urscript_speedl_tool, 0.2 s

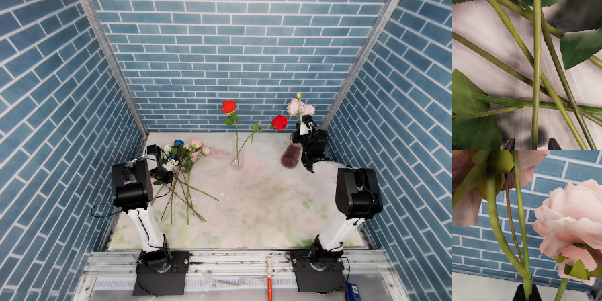R 372 612 695, -4 3 100, 98 -18 5, 4. L -295 857 526, 11 97 23, 88 1 -48, 26. Camera 876, 1 76 65, 100 -1 0

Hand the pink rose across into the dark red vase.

speedl(in_tool([0.000, 0.000, 0.000, 0.00, 0.00, 0.00]), a=5) # right
rq_move(177) # right
speedl(in_tool([0.000, 0.001, 0.002, 0.00, 0.00, 0.00]), a=5) # left
rq_move(255) # left
